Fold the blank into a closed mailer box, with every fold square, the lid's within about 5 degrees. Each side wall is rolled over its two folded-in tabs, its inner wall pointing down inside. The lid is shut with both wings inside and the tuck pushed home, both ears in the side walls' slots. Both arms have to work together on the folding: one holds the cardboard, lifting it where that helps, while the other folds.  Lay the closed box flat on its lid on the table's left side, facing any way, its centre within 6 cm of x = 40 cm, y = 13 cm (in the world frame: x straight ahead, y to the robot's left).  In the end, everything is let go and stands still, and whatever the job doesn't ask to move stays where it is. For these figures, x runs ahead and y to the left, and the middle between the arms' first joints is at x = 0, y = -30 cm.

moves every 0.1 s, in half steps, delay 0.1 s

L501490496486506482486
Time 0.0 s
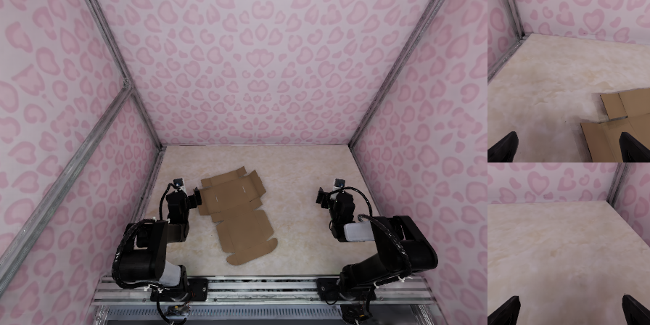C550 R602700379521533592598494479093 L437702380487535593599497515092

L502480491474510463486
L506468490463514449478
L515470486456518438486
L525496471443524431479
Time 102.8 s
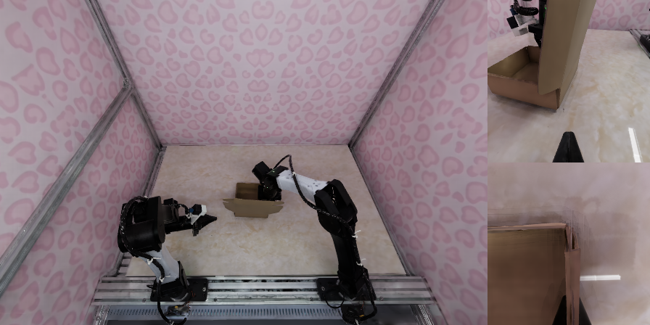C550 R530718378499598518600503493006 L474706345596518522523500403000

L551474561507496504500
L521476585506490502500
L509480593506490502500
L511486587503492503500
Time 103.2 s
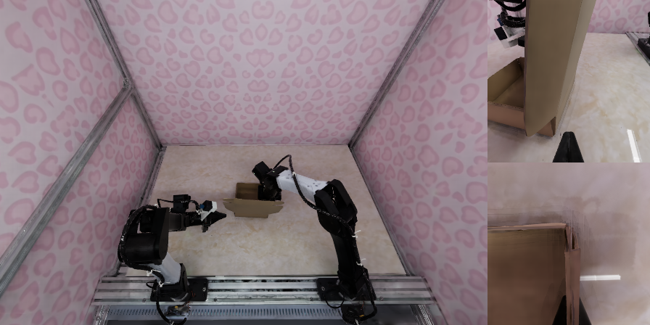C550 R530718378499598518600503493006 L483702349596518520521501402000

L526490573503494503500
L537494561503496503500
L546496551503496503500
L550496546505494504500
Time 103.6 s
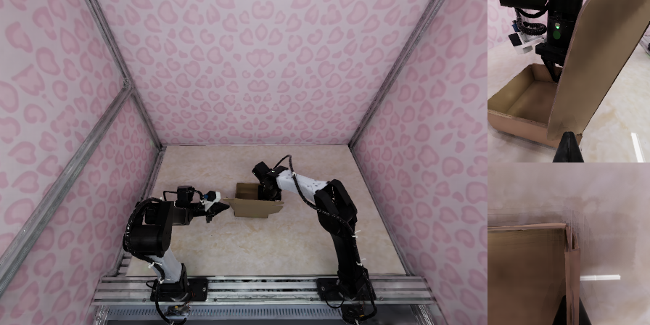C550 R530719378499598518600503493006 L488701357596518520521500402000

L535496539507492504500
L518496534507492504500
L478484526507490504500
L449472516506492505500
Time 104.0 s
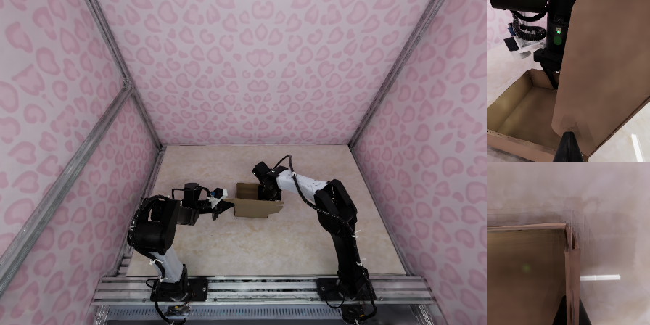C550 R530719378499598518600503493006 L492700359596519520521499402000

L435462510506494505500
L441432480508496509500
L452420442502498513500
L457412412497498516500
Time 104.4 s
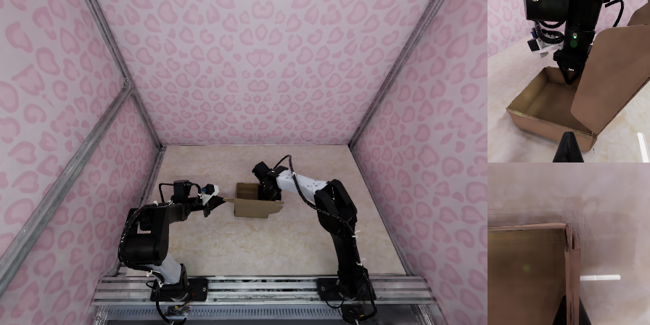C550 R530719378499598518600503493006 L482691358593523528528503404000

L456410408493496517500
L473414412488496516500
L495416415485498514500
L505450440485500511500
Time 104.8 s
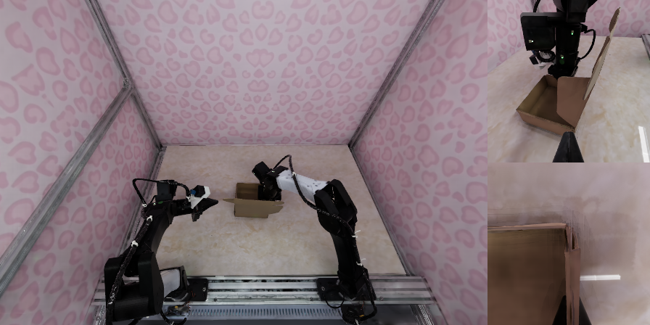C550 R530719378499598518600503493006 L477675348591527531530507405000

L502480467486500507500
L498508490488500505500
L497512500493500505500
L498506506
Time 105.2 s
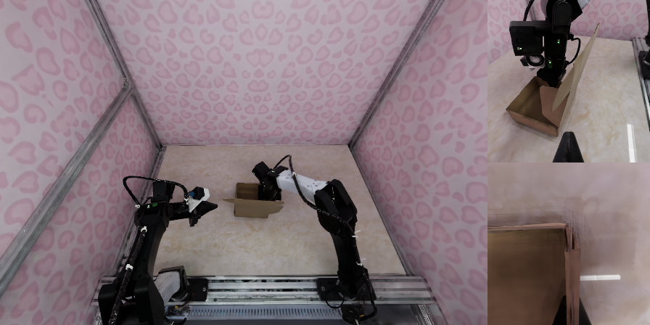C550 R530719378499598518600503493006 L477670341591530529530502405000

L498504509
L498502509
L498498509
L498496506
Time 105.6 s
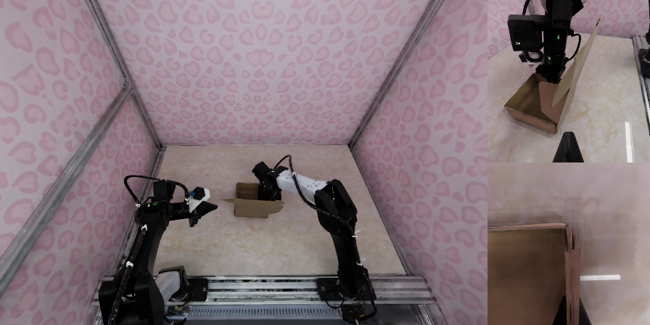C550 R530719378499598518600503493006 L477671341590532529530502405000

L499496504
hold
hold
hold
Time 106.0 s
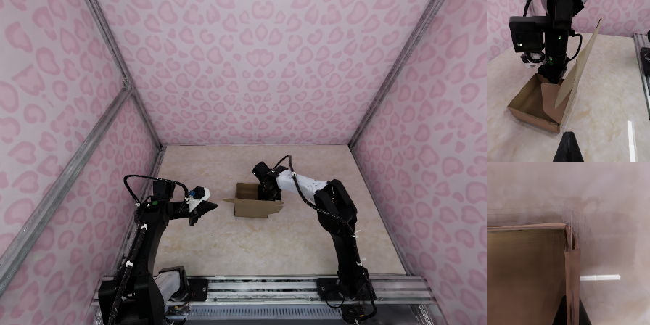C550 R530719378499598518600503493006 L477671342590532529530503405000

L526488507497500500500
L549478514497502500500
L546478514
L526480531
L510484546498492499500
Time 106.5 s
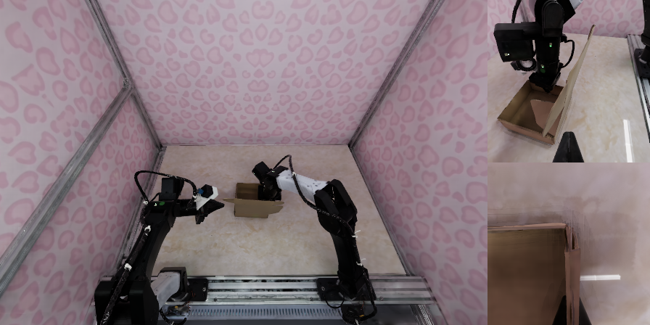C550 R530719378499598518600503493006 L484669342591533525526502403000

L505486539498494499500
L511490536
L516490530
L519490530
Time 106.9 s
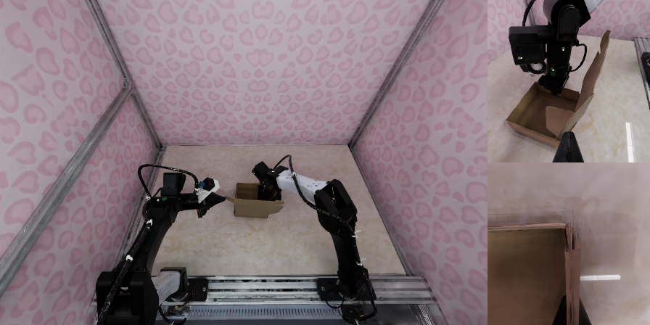C550 R530719378499598518600503493006 L485668348591533527528501404000

L511492523
L511492518
L514492515
L518494513
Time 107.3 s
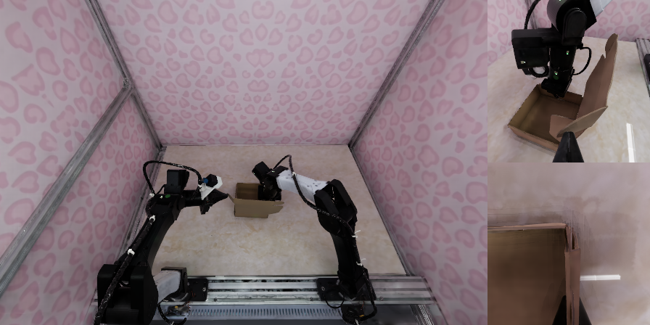C550 R530719378499598518600503493006 L487668350590533527528501404000

L519494514
L518494516
L514494515
L508496512
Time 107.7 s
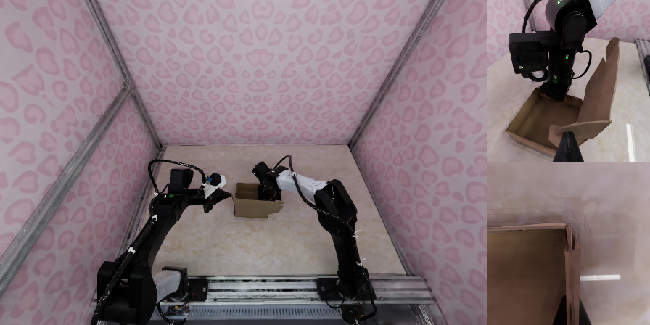C550 R530719378499598518600503493006 L490667351591533526528501404000

L505494510
L503494508
L503496505
L503496505
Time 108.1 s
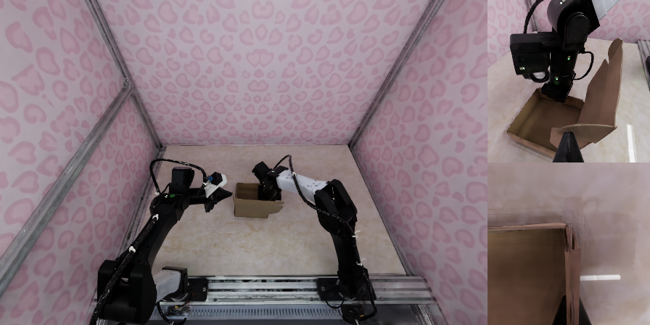C550 R530719378499598518600503493006 L490667352590533527528501404000

L502496504
hold
hold
hold
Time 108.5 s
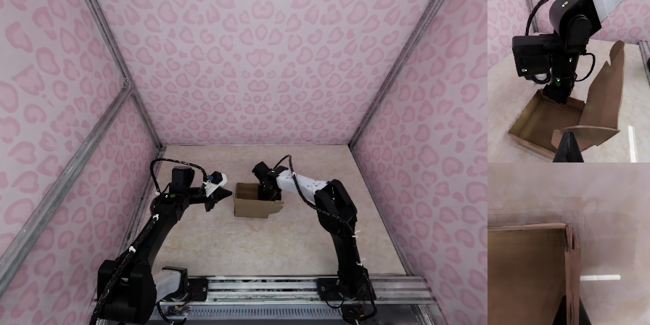C550 R530719378499598518600503493006 L490667353590533528529502404000

hold
hold
R500500500500500500514 L467510511498494506500
R500502500500500500509 L432522523495488509500
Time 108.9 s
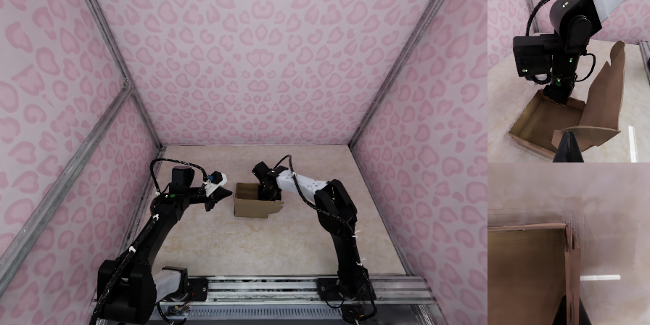C550 R530719378499598518600503493010 L490667353590533528529501404000

R500504500500500500515 L425550549487472523500
R500506500500500500509 L439576563478462534500
R500478500500500500507 L458596572473454543500
R500450500 L459602583471446549500
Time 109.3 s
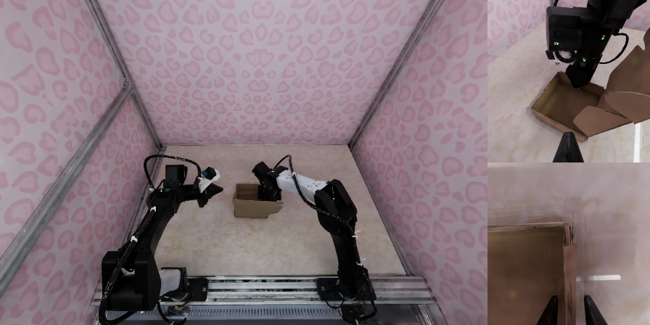C550 R530719378499598518600503493025 L480676362579547539545499411000

R500422500 L472584574463440542509
R499404502 L486562565458436532509
R520406502511484502495 L498544554455432524515
R540412503521470503495 L501542544450430520509
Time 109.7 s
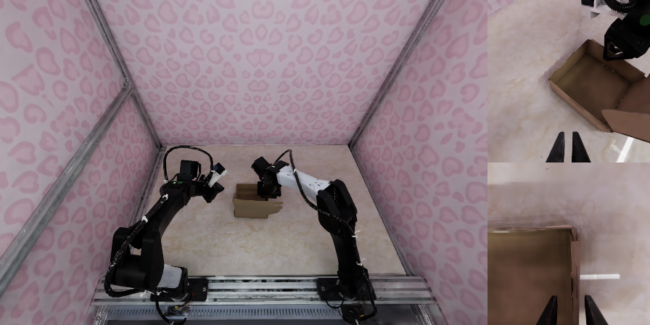C550 R529710380498598519600503494024 L481686373558568545566493425012

R559426499537450506490 L501548535444428518513
R568442507550436510490 L499554528442426518508
R566454516559426512491 L499556523439426518512
R553454528566418516493 L497556519439426518509
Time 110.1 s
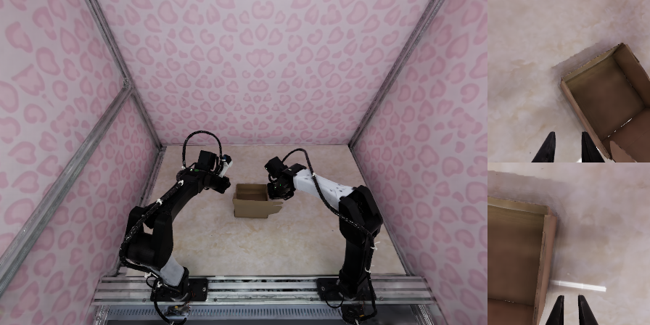C550 R542704375491595530598503519011 L486692381539583541586483452028

R531456525570418527495 L499556513437428520513
R517456515573418535495 L499556507436430521508
R498460496572420545500 L516568490440448541500
R485458484573420553500 L532580472443468556500
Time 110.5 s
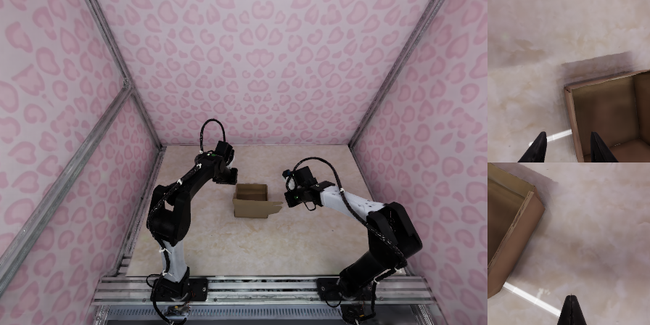C550 R553706372468584545586506550000 L491698389522594528597482485040

R479456476573422559500 L519566458454482550500
R478450470575422563500 L488546450465488536500
R466446454574422565500 L457520452476490524500
R458442436574422565500 L449504474487490518500
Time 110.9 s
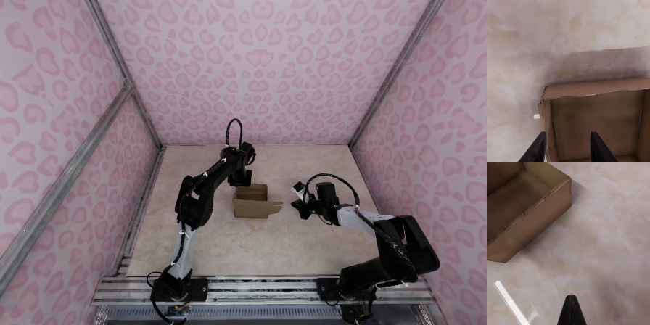C550 R557709365436560548567513573000 L499706386505599513599496490040

R434452402565422562500 L461502484492492512500
R421460372556424560500 L471500485494494510500
R434452402545442545500 L477500487493496508500
R456440448539462532500 L484500488496498505500
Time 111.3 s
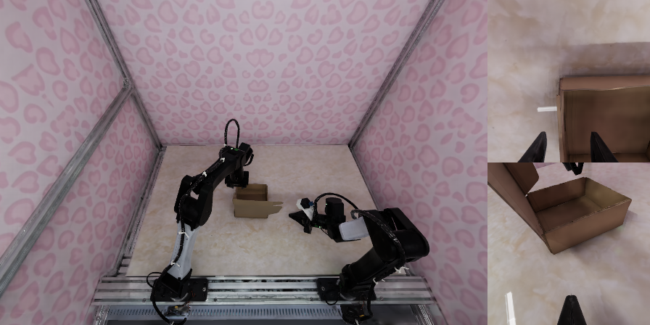C550 R550711348411532533539514591000 L495707385501599511600500494040

R477434490534478519500 L492500493
R487454494523486513500 L497498497
R489470491513488509500
R489474491510490506500 L501496498
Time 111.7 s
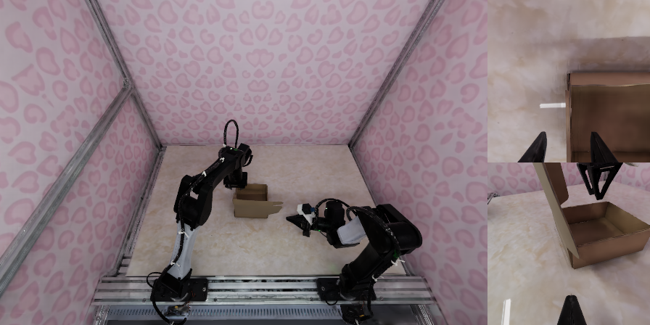C550 R548706347408523530532506594000 L494707384499600509600501494040

R492482491506494505500 L500496500
R495488493 L502494501
R498494496 L505492504
L505494504
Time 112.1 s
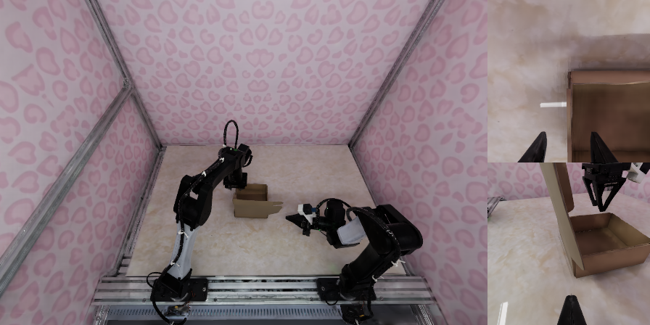C550 R547703347406519528529503596000 L494707384499600509600502494040

R500502497 L505496504
R501504498 L503498503
L503498503
R502504501
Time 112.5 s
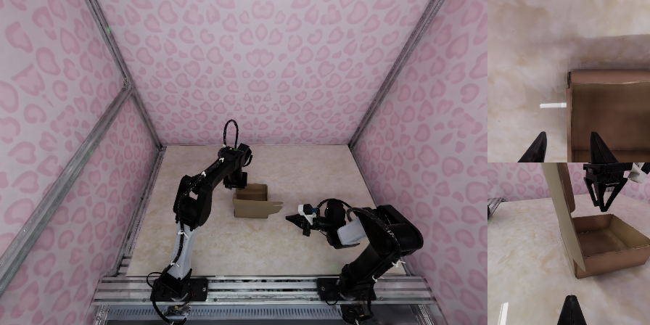C550 R547703346406519528529503596000 L494707384499600509600501494040

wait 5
R493502502 L500526500500500500495
R487502502 L498552499500500500495
R479502503501500498500 L497576497499500502490
R478502507 L496588499499500502491
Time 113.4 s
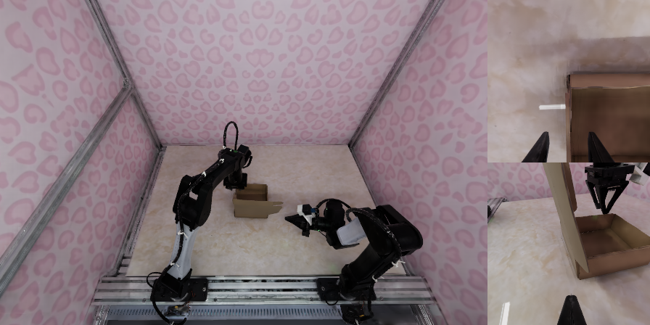C550 R545703346406519527528503596000 L494712383499600509600501494032

R478502510 L500562506500500500490
R478500513 L501544508500500500490
R478498516504506501500 L500530506500500500490
R477498517506506502500 L497530500496500502490
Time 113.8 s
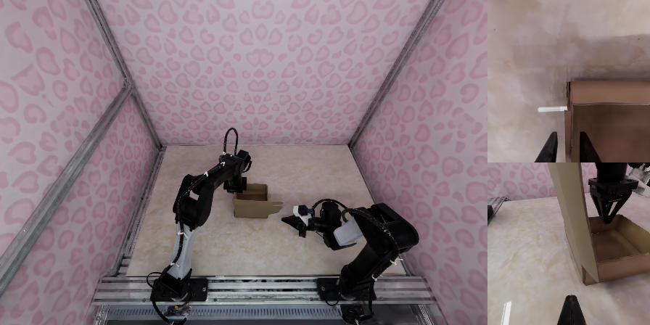C550 R542703345405520526527504596000 L494716384500599512600500494019

R477498520506506502500 L495532496495500503492
R477492520507504501500 L494530495495500503494
R484486539507504501500 L494528495495498503500
R491482559507504501500 L494528492492500503500
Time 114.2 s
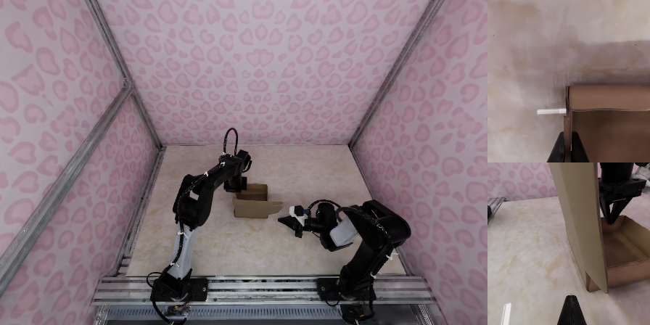C550 R539704345405520526527503596000 L494716385501599513600500494006

R490484569504506501500 L494526492492500503500
R490492566 L495524493495500503500
R480500557496504499500 L495524493495500503500
R471500554494504498500 L495524493495500503500
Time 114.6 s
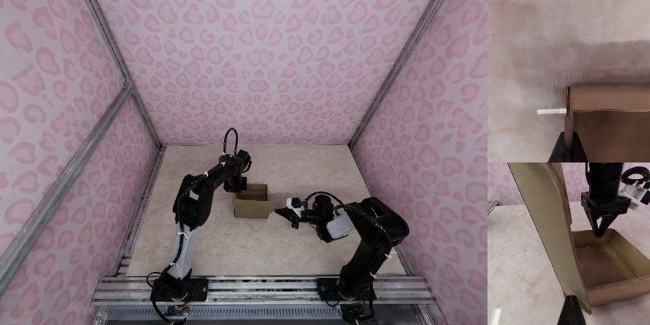C550 R536700355405517527527499596000 L494716385501599513600500494005

R460502545494504498500 L495524493495500503500
R451504534494504498500 L495524493495500503500
R465508522496504499500 L494524492495500503500
R484510518496506499500 L494524492493500505500
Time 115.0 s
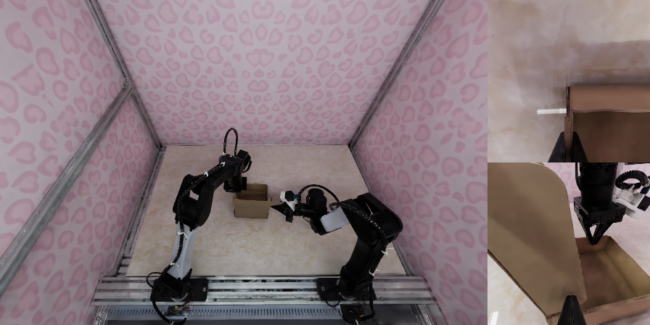C550 R529699359405518526526500596000 L494716385501599513600500494005

R523494510497508497500 L494524492492500503500
R550474501500508497500 L494522492493500505500
R562464493500506497500 L495522493495500503500
R555448474501504493500 L495522493495500503500
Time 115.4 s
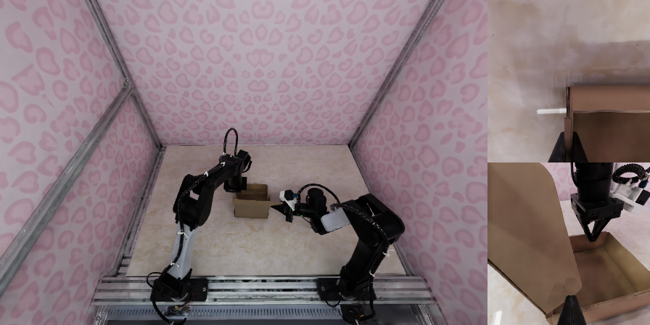C550 R533698360406520529530502595000 L494716385501599512600500494005

R537450452498502490500 L495522493495500503500
R528450434492504488500 L495522493495500503500
R519478451491502489500 L495522493495500503500
R521486455488506487500 L495522493495500503500
